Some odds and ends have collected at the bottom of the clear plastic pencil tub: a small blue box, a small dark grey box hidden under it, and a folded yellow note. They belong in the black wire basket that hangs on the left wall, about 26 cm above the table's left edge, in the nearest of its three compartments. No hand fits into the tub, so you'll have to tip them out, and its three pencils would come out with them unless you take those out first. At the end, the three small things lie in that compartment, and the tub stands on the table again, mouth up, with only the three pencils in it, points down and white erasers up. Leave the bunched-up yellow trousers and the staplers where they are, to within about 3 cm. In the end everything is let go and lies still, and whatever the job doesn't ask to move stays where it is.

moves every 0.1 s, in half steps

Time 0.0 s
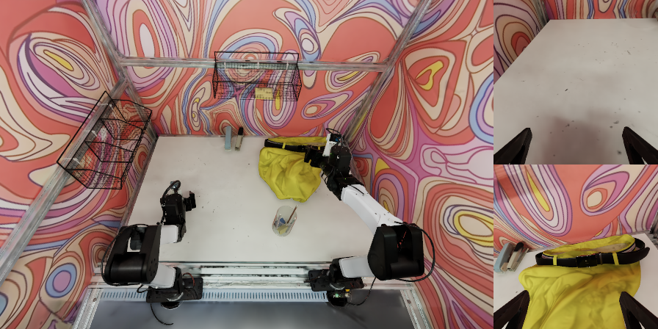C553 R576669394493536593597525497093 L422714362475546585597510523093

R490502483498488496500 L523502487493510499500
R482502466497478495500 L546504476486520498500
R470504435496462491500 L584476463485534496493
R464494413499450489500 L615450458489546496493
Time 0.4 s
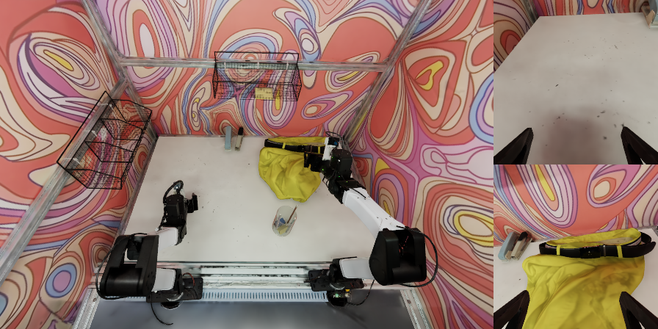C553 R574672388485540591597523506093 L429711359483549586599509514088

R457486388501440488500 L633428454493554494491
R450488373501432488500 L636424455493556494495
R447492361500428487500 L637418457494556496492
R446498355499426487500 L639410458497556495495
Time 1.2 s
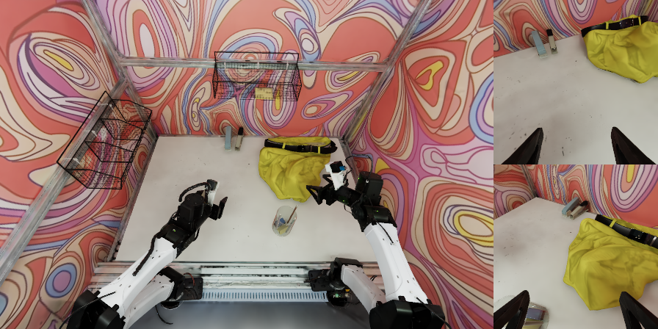C553 R565669350442543569579512560093 L475684344539545580589503454068

R449486352504428489500 L633426417505556491491
R450478358508430490500 L630430409507554490494
R448490378509436491500 L630442400506554489491
R445504395507442492500 L631450398506554489494
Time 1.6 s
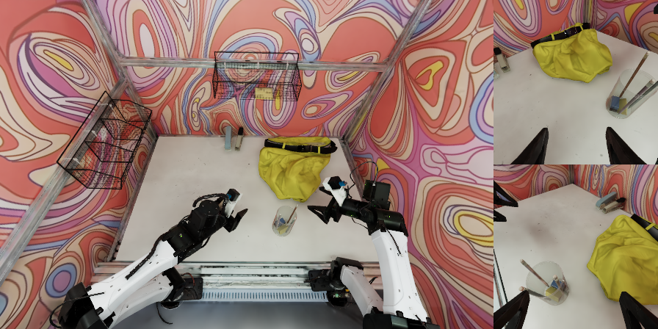C553 R560668333427547551559504581093 L497677329564543564570502429057

R449520427506454495500 L618452408506548489493
R452524449507464497500 L609452421505542487500
R464524464502474499500 L577450447507528486500
R473522475495484503500 L550448466507516486500
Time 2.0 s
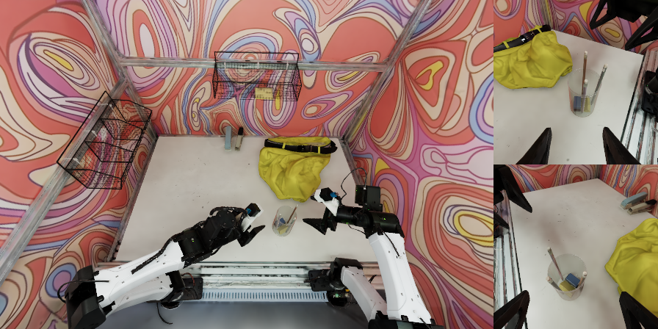C553 R554672326421549538545501589093 L512676315576544547552501415052

R485508487497490503500 L526452486507506486500
R491504489499494503500 L516454497505502487500
R494500492 L512458503505500487500
R494498492 L511458504505500487500
R494498492 L511458504505500487500
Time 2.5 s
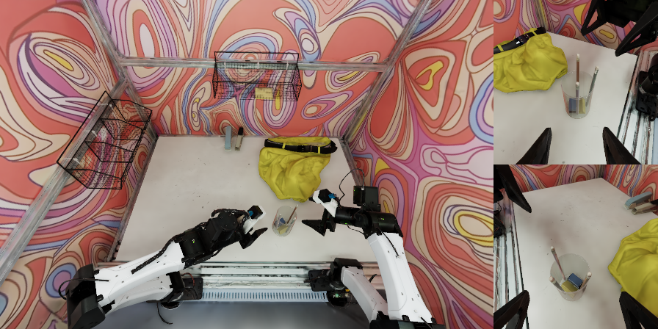C553 R553673325421549537543502590093 L513675314578543546550501414052

R494498492 L511458504506498489500
R494498492 L509462505504498489500
R495498494 L505474502503500492500
R495498494 L503490501
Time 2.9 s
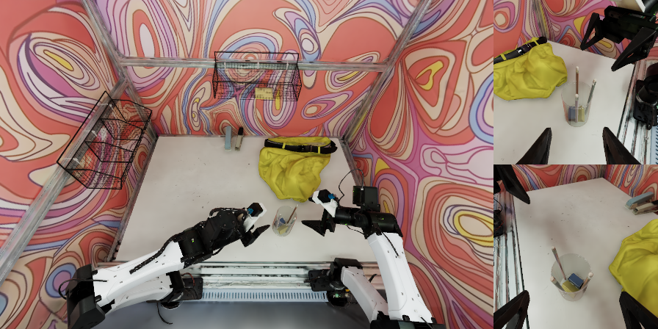C553 R553673325421549536542502591093 L515670314580538547550500414052

R496498495
R498498496
hold
hold
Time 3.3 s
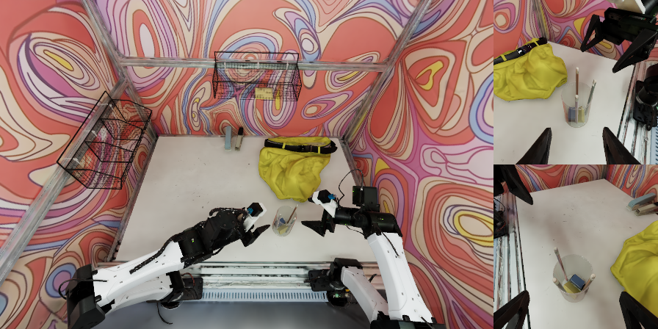C553 R552673324420548535541502591093 L515670314580538547550500414052

hold
hold
hold
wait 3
R496506520503510501500
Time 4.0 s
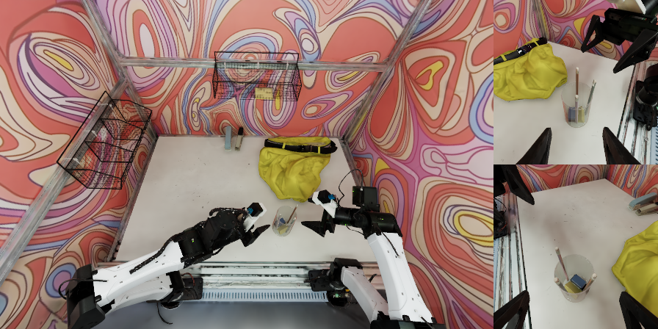C553 R552673324419548535541503591093 L515670314580538547550500414052

R493512536503520501500
R480532542503522501493
R474542543504522500493
R474548539503518501495
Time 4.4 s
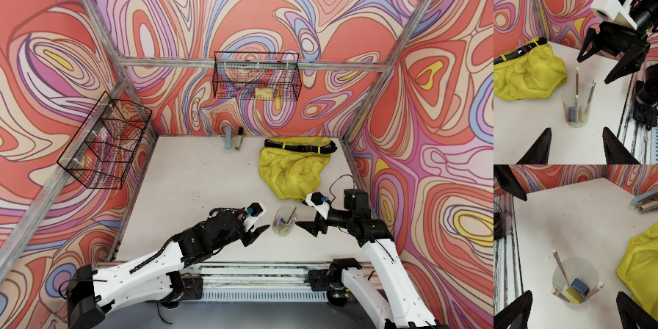C553 R547679325420547536543504590086 L515670314580538547550500414052

R477542537504516498500
R483532530505510497500
R484528523507504497500
R494518520505506497460
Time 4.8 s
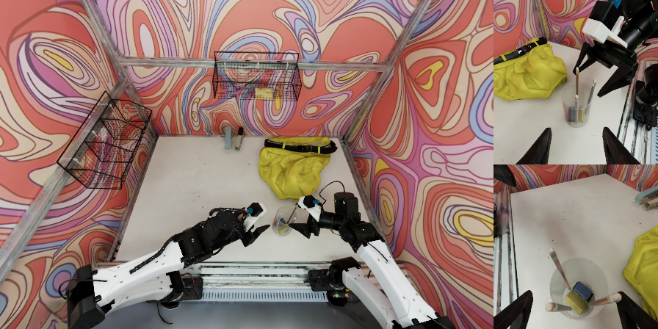C553 R543685326420547536543505590077 L515670314580538547550500414052

R498510521505506497460
R502500519505508497460
R504500518505508497460
R503502516505508496463
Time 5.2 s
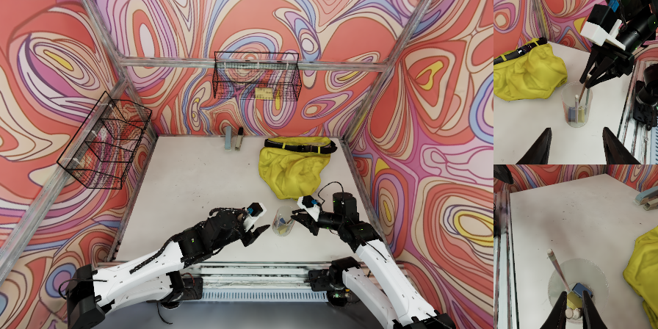C553 R543685327420547537543504590014 L515670314580538547550500414052

R505502515505506496484
R502506510501506497489
R503504507501504497490
R503506505499504498490
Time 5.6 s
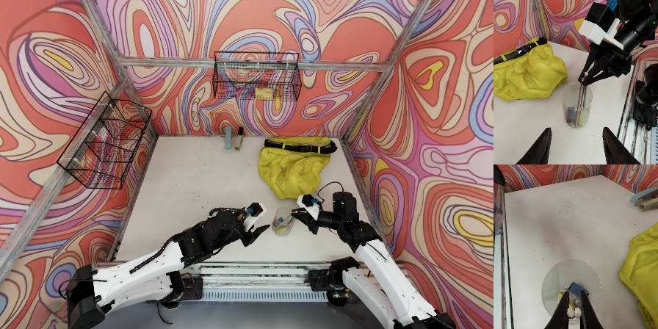C553 R543685328421547539545502589011 L515670314580538547550500414052

R503502501488506492490
R503498497474508488490
R496456495472508487490
R489416494474506488490
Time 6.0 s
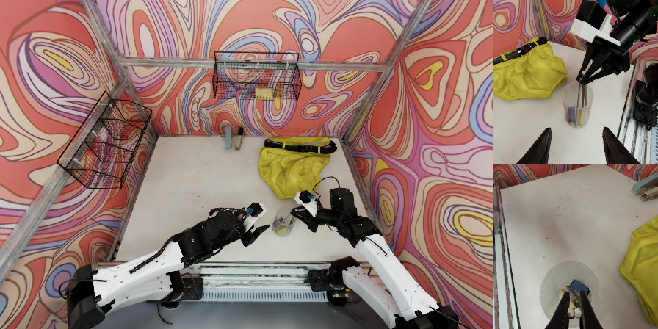C553 R542683329425555536548508588011 L515670314580538547550500414052

R484368494486502493490
R486346493492500497490
R491344489496498500490
R495354485496496500490
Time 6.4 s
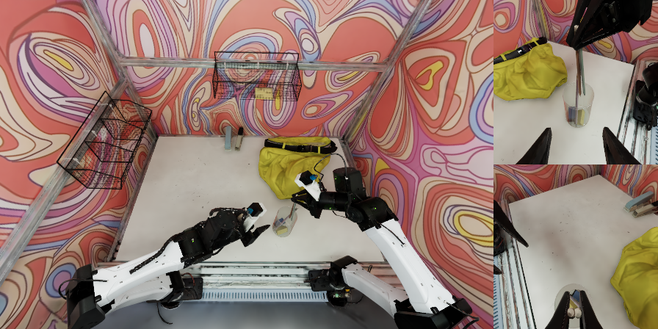C553 R539658331425555537548507588011 L515670314580538547550500414052

R518386483496496502490
R542412485500496504490
R586456496501506506490
R614480503503512507490
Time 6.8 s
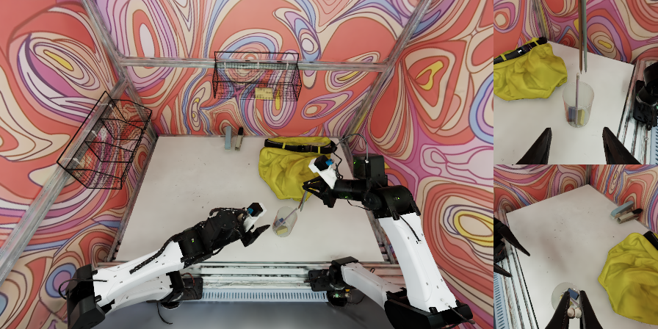C553 R549646335429554544555506583011 L515670314580538547550500414052

R615494506503516507490
R601494504506514508490
R565484499511506506490
R540476495514504502490
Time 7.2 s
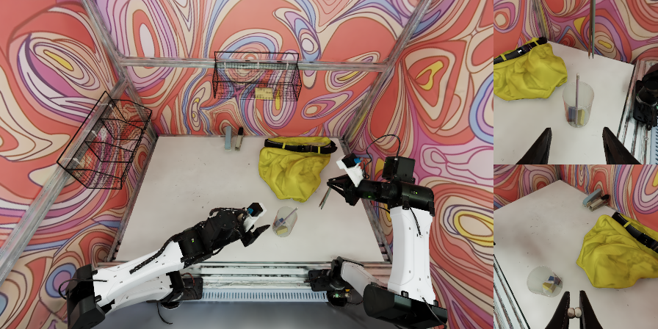C553 R569648340438555555569506572011 L515670314580538547550500414052

R510470489514496502490
R494470487512492503490
R487472486511492506490
R488474488510492507490
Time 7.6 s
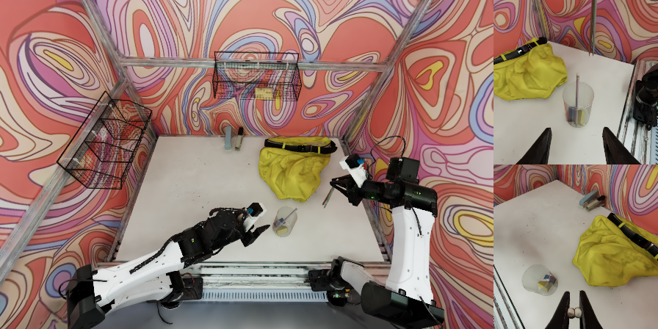C553 R571648340438555557569503572011 L515670314580538547550500414052

R488474488508494507490
R488474488507494506490
R488476488507494506490
R491482491506496504490
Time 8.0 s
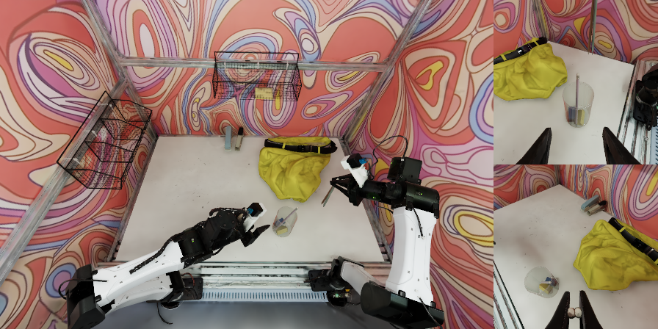C553 R570645339436552557568502574011 L515670314580538547550500414052

R495490494
hold
hold
hold
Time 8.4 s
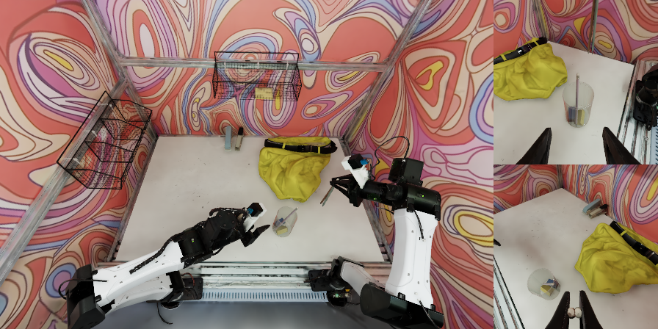C553 R569644338435550557567502574011 L515670314580538547550500414052

R502504504
R502504504
R502504504
R502502504
R502502504
R502502504
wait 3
L515510509498500505500
L530518517498500510500
L560540534491500524493
L583546547488500532493
L603538556491502533493
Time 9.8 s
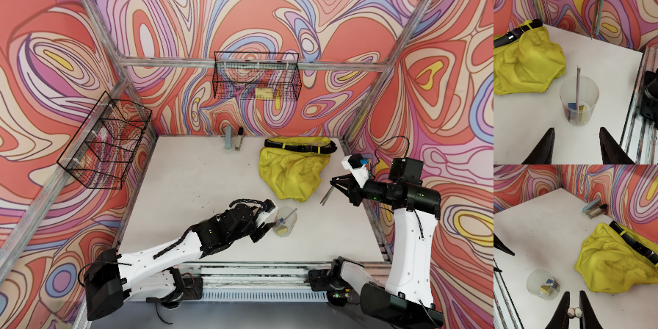C553 R569644338435550557567502574011 L524679320574552543550501413045

L608536558492502530500
L599530551495502522500
L587524546498500514500
L567516535502500504500
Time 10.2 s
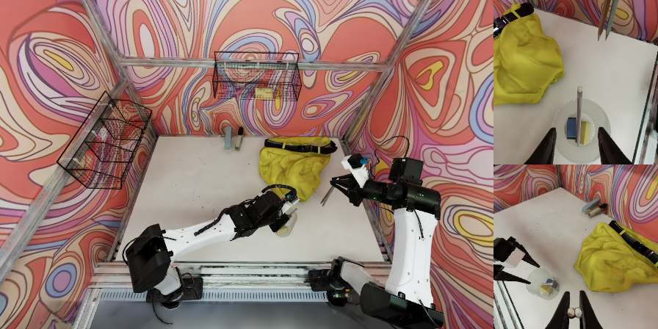C553 R570644338436551557567502574011 L539685328568561540549503413042

L558508531505500497500
L553512529506500495500
L559514532506500493500
L556514527506502493500
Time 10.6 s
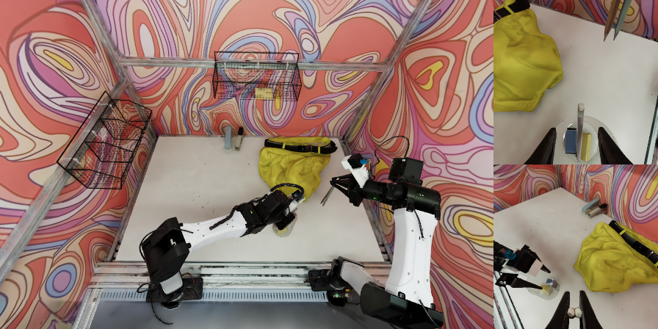C553 R570644338436551557567502574011 L545691332567563540549503413042

L550514523502502495500
L537500514504502494492
L528496509502502495492
L520496506503500497495
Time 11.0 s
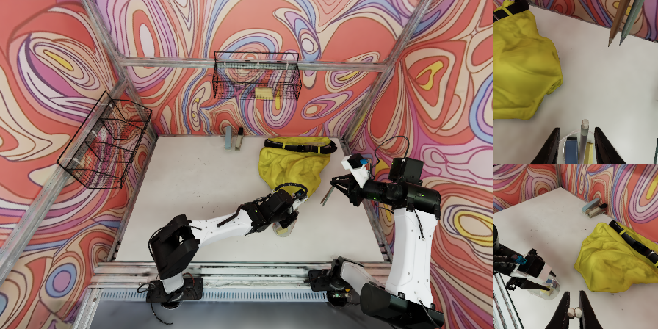C553 R570644338436551557567502574011 L548692333567562541549503413035

L520496504
L520496504
L520496504
L517496503501502497466
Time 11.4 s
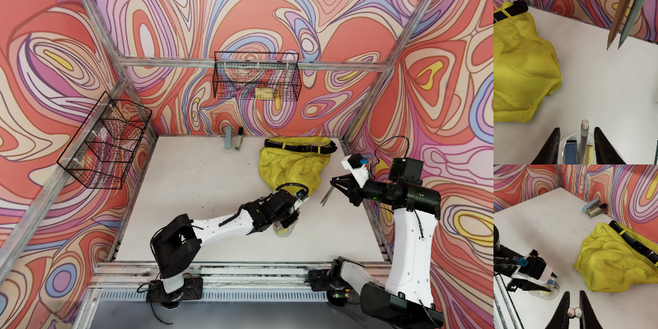C553 R570644338436551557567502574011 L549692334568561541549503413024

L510496502501502497466
L504498500499500498485
L500502500500500500495
L500500500500500500495
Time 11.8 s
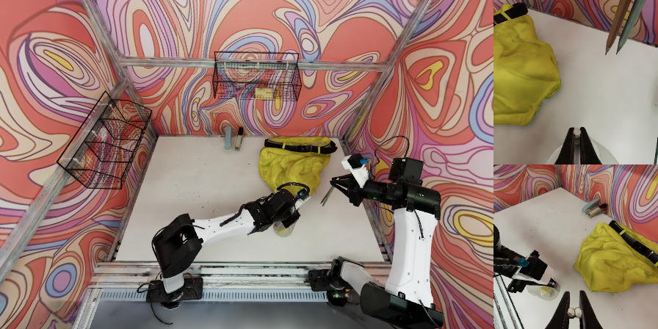C553 R570644338436551557567502574011 L550692334569560541549503413005

L500500500500500500495
L492470497506500493495
L482440495509500487495
L481398491514500478495
L477360489516500473495
L479320488517500466495
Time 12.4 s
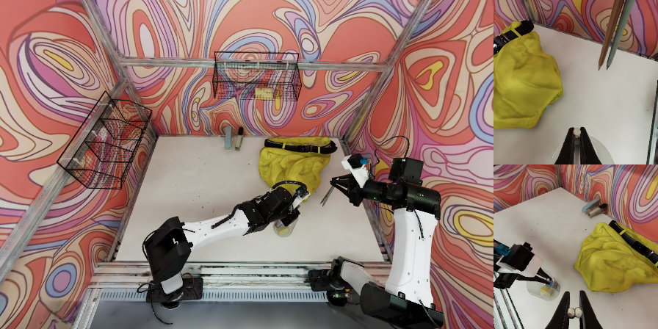C553 R570644338436551557567502574011 L549680333573553543549503413005

L478306486517500461495
L467300482517500459495
L455304474514500458495
L425362475501498478495
